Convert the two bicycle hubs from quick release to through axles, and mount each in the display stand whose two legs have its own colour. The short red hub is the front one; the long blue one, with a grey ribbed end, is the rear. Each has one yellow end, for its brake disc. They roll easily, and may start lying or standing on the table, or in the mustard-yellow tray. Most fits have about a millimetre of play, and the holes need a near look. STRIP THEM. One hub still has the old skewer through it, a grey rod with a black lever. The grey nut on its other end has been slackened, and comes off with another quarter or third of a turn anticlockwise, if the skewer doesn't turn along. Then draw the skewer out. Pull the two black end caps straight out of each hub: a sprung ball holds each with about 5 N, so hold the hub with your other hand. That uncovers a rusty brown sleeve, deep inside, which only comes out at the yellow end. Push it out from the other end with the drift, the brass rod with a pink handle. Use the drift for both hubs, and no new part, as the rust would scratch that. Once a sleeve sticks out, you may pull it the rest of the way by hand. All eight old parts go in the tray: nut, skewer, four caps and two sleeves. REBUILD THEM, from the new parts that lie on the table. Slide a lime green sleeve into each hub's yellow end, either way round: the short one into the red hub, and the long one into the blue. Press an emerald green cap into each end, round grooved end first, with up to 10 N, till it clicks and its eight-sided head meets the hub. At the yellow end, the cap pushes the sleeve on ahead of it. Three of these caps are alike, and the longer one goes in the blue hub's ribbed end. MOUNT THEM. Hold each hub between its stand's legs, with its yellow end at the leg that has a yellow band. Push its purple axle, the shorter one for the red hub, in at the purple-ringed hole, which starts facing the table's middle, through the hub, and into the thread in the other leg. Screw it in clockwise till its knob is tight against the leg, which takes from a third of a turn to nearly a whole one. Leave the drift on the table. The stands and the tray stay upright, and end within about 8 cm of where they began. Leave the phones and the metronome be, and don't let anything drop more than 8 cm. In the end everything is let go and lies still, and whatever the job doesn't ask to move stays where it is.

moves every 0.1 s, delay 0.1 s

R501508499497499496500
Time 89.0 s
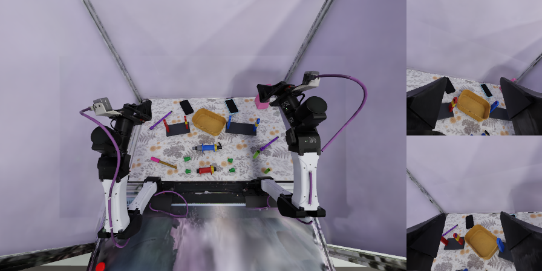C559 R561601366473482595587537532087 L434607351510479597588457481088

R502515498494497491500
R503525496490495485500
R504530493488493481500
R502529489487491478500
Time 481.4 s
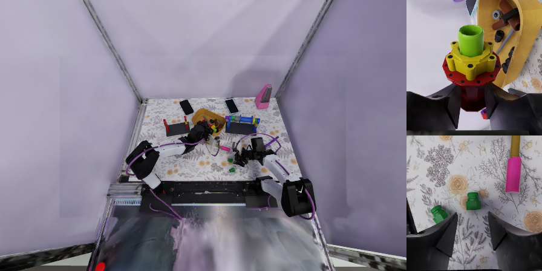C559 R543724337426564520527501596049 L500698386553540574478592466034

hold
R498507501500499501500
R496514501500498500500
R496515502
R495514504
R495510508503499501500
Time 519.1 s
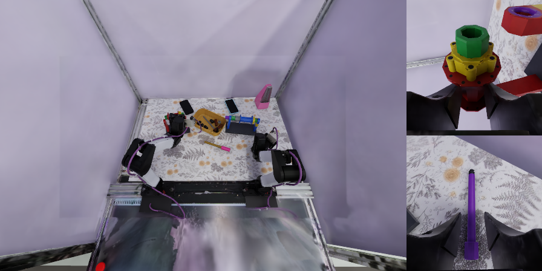C559 R608724366576533556559499419037 L442696403484527595508596474034

R499499502 L496506502
R499499502 L498504501
R499500502
hold
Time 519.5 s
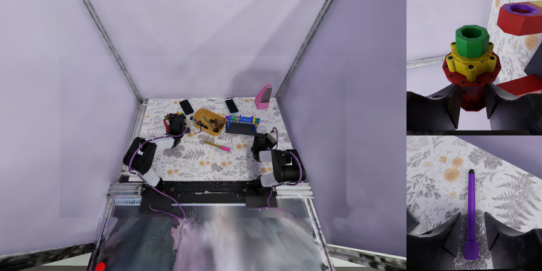C559 R608724366576533556559499419037 L442697404483527595507596474034

R499499502
hold
R499499502 L500502499
L500502499
hold
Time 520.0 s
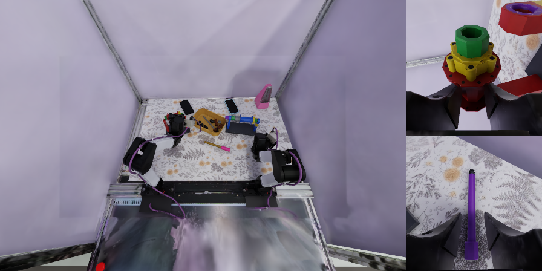C559 R608724366576533556559499420037 L441697404483527595506596474034

hold
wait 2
R502507503
R504513505500501500500
R504513505
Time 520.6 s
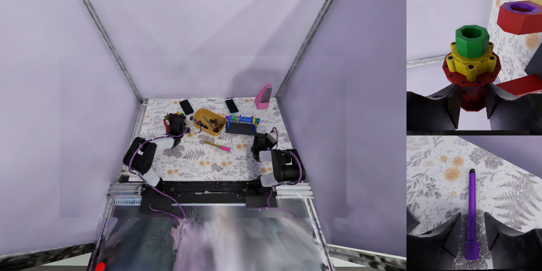C559 R608725366576534556560499420037 L441697404483527595506596474034

R505511505
R505505507505501501500
R505505507505501501500
R505506505504500500500
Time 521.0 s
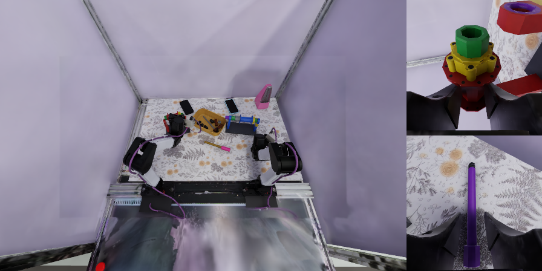C559 R609730367576535555559497419037 L441697404483527595506596474034

R503503504504500500500
R504503504503500500500
R504504502
R505506501
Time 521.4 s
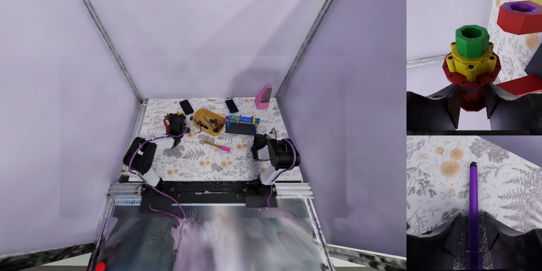C559 R610732369576535555559499420037 L441697404483527595506596474034

R503505501
R502501501
hold
hold
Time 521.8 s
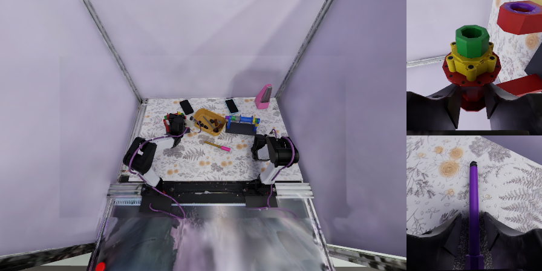C559 R610734369576534555559499419037 L441697404483527595506596474034

hold
hold
R502500498
R501501498
R501502498
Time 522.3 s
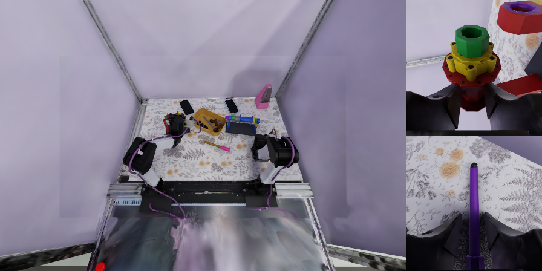C559 R611733370576534556559500419037 L441697404483527595506596474034

R500502497
R500502497
R500502497
R500502497
